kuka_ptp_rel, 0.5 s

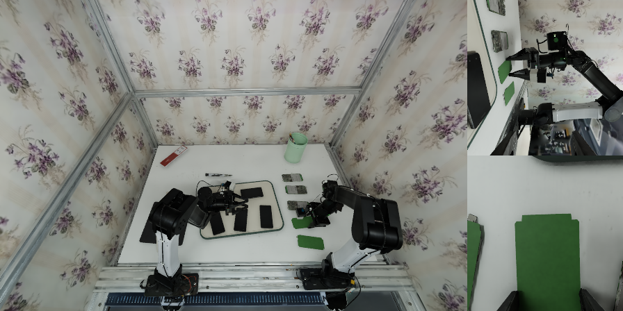R joints -14 96 48 -49 -21 -109, 233 -296 14, -3 37 -93, 100 7 0, 50. L joints -25 115 35 78 64 -89, 276 3 129, 0 -100 -1, 1 -1 100, 45. Camera -123 60 899, 67 -2 -75, -4 -100 -1

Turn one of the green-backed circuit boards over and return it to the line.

R: PTP_REL {A1 0.16, A2 -5.48, A3 6.91, A4 -12.53, A5 0.03, A6 0.17}
R: GRIP(45.1)
L: PTP_REL {A1 0.00, A2 0.00, A3 0.00, A4 0.00, A5 -0.07, A6 0.00}
L: GRIP(43.8)
